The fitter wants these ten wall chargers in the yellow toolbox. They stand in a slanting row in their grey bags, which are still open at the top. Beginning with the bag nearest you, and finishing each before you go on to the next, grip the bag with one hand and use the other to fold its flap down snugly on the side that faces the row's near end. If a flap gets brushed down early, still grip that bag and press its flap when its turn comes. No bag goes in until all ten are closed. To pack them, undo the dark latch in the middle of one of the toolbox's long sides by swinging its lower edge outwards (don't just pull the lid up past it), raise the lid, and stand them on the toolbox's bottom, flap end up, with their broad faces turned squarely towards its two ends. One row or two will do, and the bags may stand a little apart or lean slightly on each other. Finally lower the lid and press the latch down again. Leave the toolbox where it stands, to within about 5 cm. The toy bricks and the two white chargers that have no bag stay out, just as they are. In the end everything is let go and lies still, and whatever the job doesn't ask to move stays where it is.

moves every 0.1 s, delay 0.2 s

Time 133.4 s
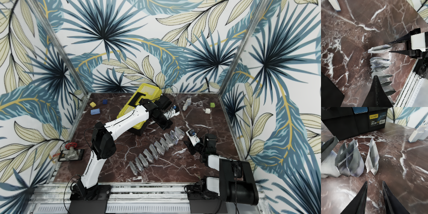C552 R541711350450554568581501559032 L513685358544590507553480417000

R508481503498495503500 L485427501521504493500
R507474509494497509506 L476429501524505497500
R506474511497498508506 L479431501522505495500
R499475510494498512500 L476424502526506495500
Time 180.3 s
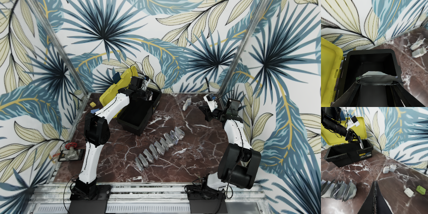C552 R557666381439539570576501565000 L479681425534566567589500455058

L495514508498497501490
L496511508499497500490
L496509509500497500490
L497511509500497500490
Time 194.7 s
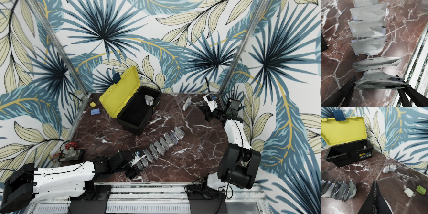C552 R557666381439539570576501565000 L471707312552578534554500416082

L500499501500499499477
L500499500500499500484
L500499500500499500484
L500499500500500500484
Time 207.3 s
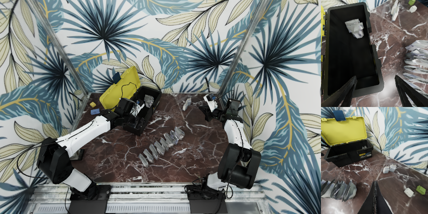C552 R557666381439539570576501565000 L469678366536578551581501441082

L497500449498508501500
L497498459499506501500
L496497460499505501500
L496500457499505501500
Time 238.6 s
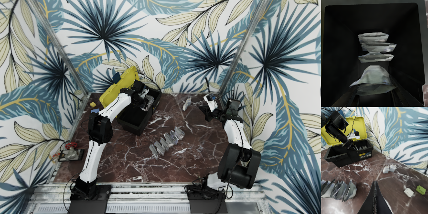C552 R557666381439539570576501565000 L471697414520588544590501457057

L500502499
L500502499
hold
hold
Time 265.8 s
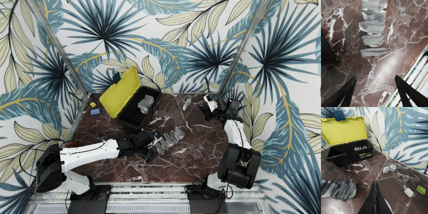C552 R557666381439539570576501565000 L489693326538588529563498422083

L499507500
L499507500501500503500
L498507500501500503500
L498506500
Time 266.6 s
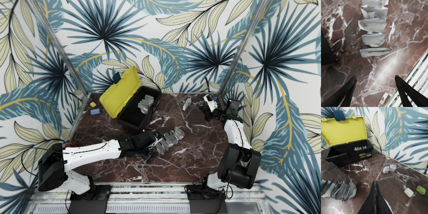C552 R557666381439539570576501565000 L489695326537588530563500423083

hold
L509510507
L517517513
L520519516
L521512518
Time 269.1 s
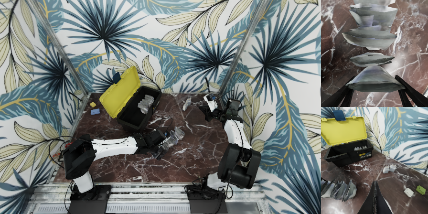C552 R557666381439539570576501565000 L501707335536588531564501423083

hold
hold
hold
L500500500500500500460
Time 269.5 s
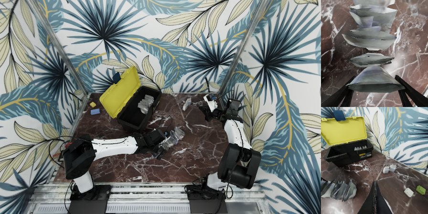C552 R557666381439539570576501565000 L501707335537588530563500422083

L500500501500500500460
L500500500500500500476
L500500500500500500484
L500500500500500500484
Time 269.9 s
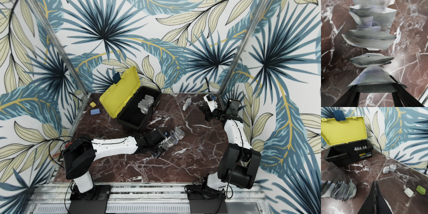C552 R557666381439539570576501565000 L501707335537588530563500422057

L500500500500500500484
L496489497
L492478494
L485456500502500497490
L480435508505500494490
L477420517508500491490
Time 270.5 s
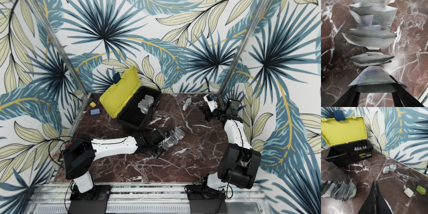C552 R557666381439539570576501565000 L500706334536589529563500422057

L476419521508500491490
L474430524505498495490
L472441526502496499490
L470452532499494501490
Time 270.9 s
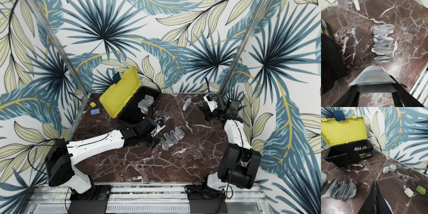C552 R557666381439539570576501565000 L493680344544581539566500425057

L467459536497492503490
L469478535495492504490
L472495531494493505490
L475505526493493505490
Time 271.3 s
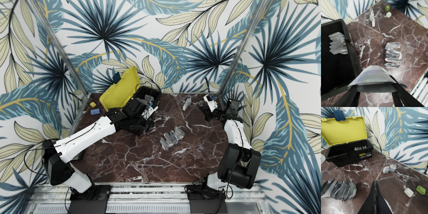C552 R557666381439539570576501565000 L487664358543578545573500431057

L484505514494496504490
L485501517496496502490
L483500521497495501490
L480501530498493501490
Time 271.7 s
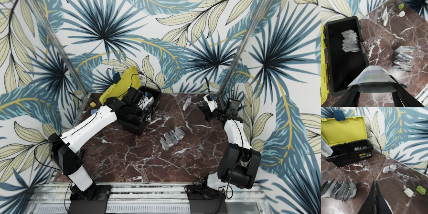C552 R557666381439539570576501565000 L480664369535582545579500438057

L483502525498494501490
L484503524497494501490
L484501525497494501490
L482501532498492501490
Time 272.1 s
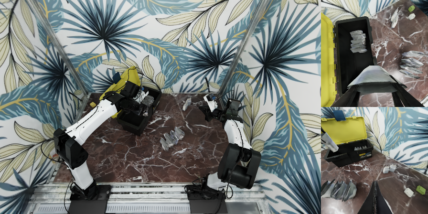C552 R557666381439539570576501565000 L474665380530583546584500445057

L483502524498494501490
L484509522497494502490
L485513522496494502490
L485514524497494502490
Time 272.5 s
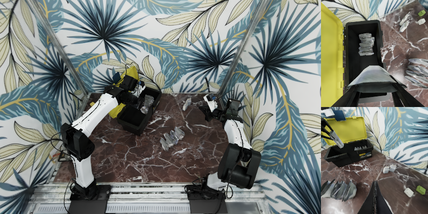C552 R557666381439539570576501565000 L469665390527584548587500451057

L488526519496494502490
L492534512496496502490
L497536509497497501490
L499542508498498501490
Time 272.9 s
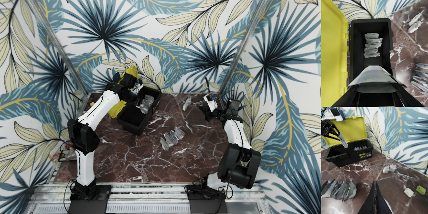C552 R557666381439539570576501565000 L466672398522586546590500456057

L500542508498498501490
L501539507
L502532507
L501520506
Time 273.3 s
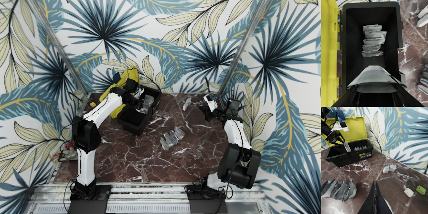C552 R557666381439539570576501565000 L466686400521588542590500456057

L501515506
L501514507
L500517505500498500490
L500518503
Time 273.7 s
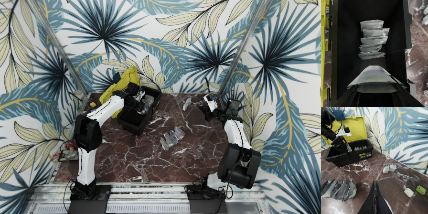C552 R557666381439539570576501565000 L466690401521588543590500456057

L499517502
L499515501
L499515501
L498515501
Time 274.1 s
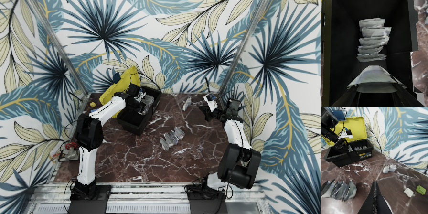C552 R557666381439539570576501565000 L467694402521588543590500456057

L498514500
L498511499
L498508499
L498507499
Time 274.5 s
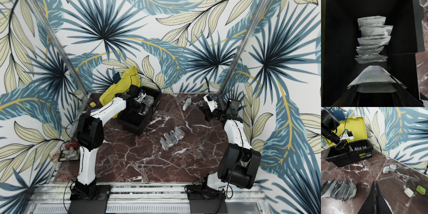C552 R557666381439539570576501565000 L467696403521587544590500456057

L497507498
L497507498
L497506498
L498503500
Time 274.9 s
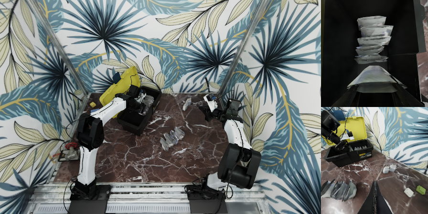C552 R557666381439539570576501565000 L467697403521587544590500457057

L499501500
L499501500
hold
hold
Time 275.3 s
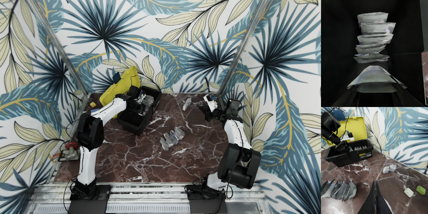C552 R557666381439539570576501565000 L467698403520588543591500458057

L502505504
L503509508
L503509509
L504506510
L505498511
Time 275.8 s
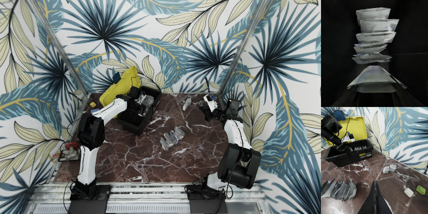C552 R557666381439539570576501565000 L467702403519589542591500458057

L505494513503501499490
L505493511503501499490
L505496510
L504499507
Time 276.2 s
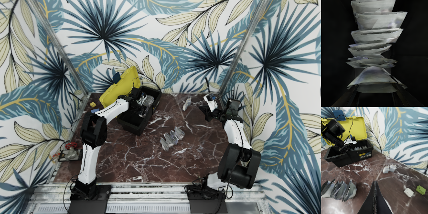C552 R557666381439539570576501565000 L467705405519589541591500458057

L504498508
L504497508
L504498508
L503498507
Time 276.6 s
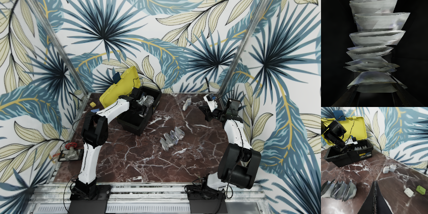C552 R557666381439539570576501565000 L468706406519589541591500458057

L503498507
L503498506
L503498506
L503498506
L503498506
L502498505
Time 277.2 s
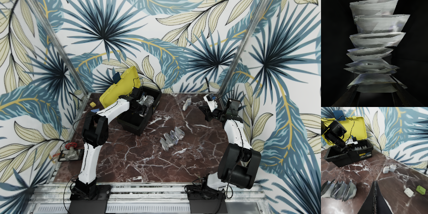C552 R557666381439539570576501565000 L468706406519589542591500458057

L502498503
L501498501
L501498501
L501498500
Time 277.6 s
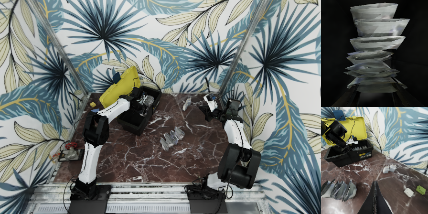C552 R557666381439539570576501565000 L469706408520588542591500458057

L501498500
L500498499
L500498499
L500498499
L500498499
L500498499
L500498499
L500498499500500500518
L500498499500500500518
L500498499500500500514
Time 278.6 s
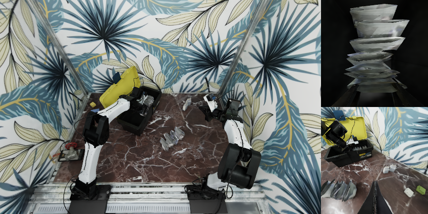C552 R557666381439539570576501565000 L469706408520588543591500458058

hold
hold
hold
L499481497
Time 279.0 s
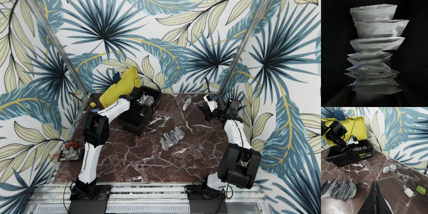C552 R557666381439539570576501565000 L469706408520588543591500458073

L498464495
L496445490502500499500
L494433485504500498500
L494429476505500498509
L496430472506501497509
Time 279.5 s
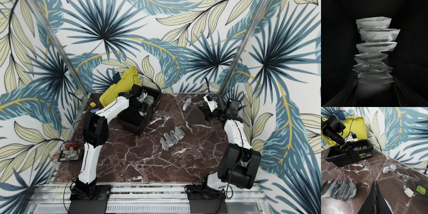C552 R557666381439539570576501565000 L468698407520588543591500458073

L503450464504503498506
L508472456501505500500
L511492457497506501500
L517503456496507502500
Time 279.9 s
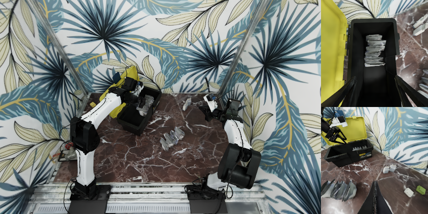C552 R557666381439539570576501565000 L466676401524583551590500457083

L517505457497507502500
L518505453498508501500
L515498467500506500500
L515495470501506499500
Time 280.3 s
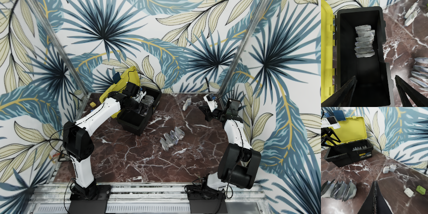C552 R557666381439539570576501565000 L470677387525586545587500450083

L516497469501506500500
L519502459500507501500
L516500468500505500500
L514498469501505500500
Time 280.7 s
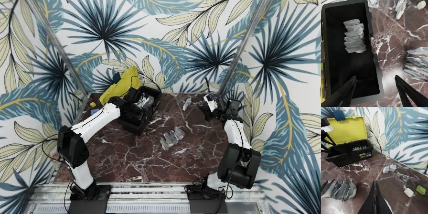C552 R557666381439539570576501565000 L476678374529587541582500442083

L513499468501504500500
L514502460500505500500
L514500468500504500500
L513500470500503500500
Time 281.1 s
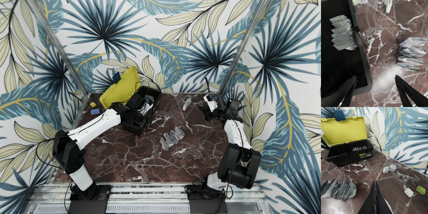C552 R557666381439539570576501565000 L480678365531587539578501437083

L512503469500503500500
L514506460500505501500
L511503469500503500500
L511506472500502500500
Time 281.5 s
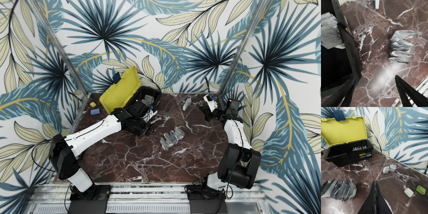C552 R557666381439539570576501565000 L484679354533587536573500431083

L511512472500502500500
L513518464500503501500
L514521465500504500500
L513520473501502499500
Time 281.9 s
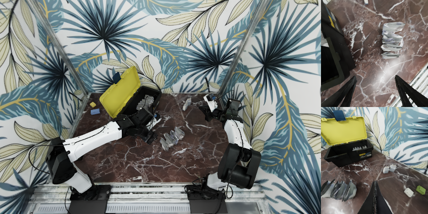C552 R557666381439539570576501565000 L488681344534588532568500427083

L510518481501501498500
L509515486
L507510490502500498500
L507508495
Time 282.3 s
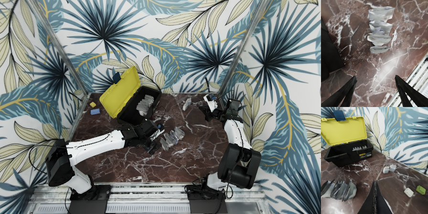C552 R557666381439539570576501565000 L492689334535589529563500423083

L507508499
L507510500
L506513500
L505517499
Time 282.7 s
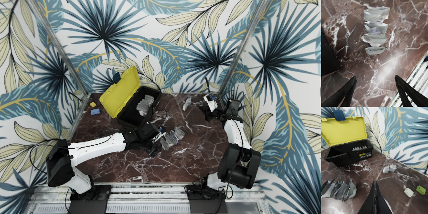C552 R557666381439539570576501565000 L494690333538588529562499422083

L504519499
L504519499
L503516498
L501514498
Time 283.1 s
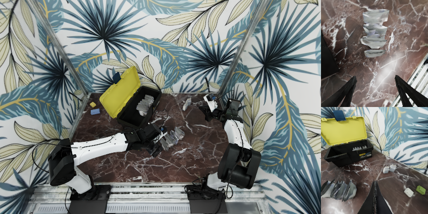C552 R557666381439539570576501565000 L496691333539587530563499422083

L499512497
L498511497
L498512497
L498512497499499503500
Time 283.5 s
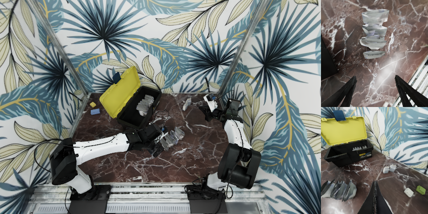C552 R557666381439539570576501565000 L497692333539587530563499422083

L498510497
L499506498
L499502499
hold
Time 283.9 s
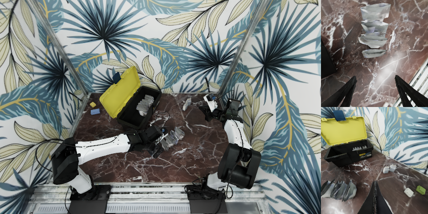C552 R557666381439539570576501565000 L497695333537588530563500422083

hold
hold
L509510507
L516517513
L519519516
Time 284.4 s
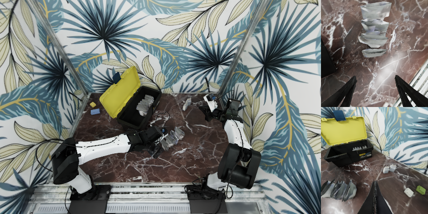C552 R557666381439539570576501565000 L497695333536588530563500423083

L521511519
L521501520503501495500
L521497519503501495500
L517499516502501496500
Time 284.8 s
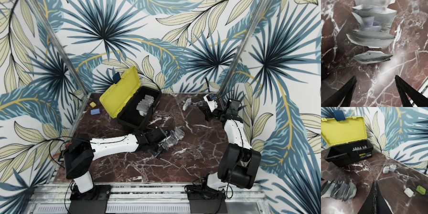C552 R557666381439539570576501565000 L501705335533590528563501423083

L514499515502501497500
L510496512502501497500
L509495511502501497500
L509495512502501497500
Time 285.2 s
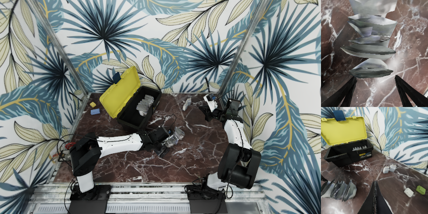C552 R557666381439539570576501565000 L505707337534590529563501423083

L510497513501501497500
L510499513
L509498512
L508495509501502498500
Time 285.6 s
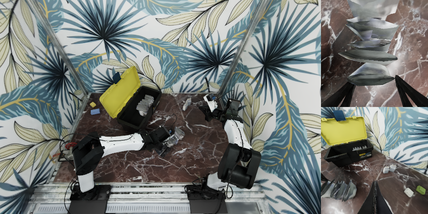C552 R557666381439539570576501565000 L506708339535589529564501423083

L507493508501502497500
L506492507501502497500
L505492506501501498500
L505493506
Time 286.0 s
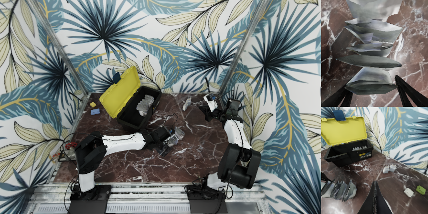C552 R557666381439539570576501565000 L507709340535589529564501423083

L505493506
L503495505
L501498502
hold
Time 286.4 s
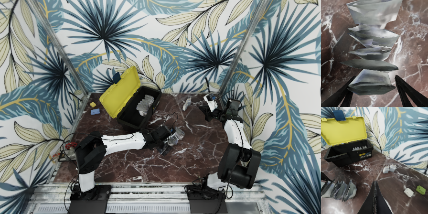C552 R557666381439539570576501565000 L508707341536588530564501423083

hold
hold
L500500499500501500460
L499501499500500500460
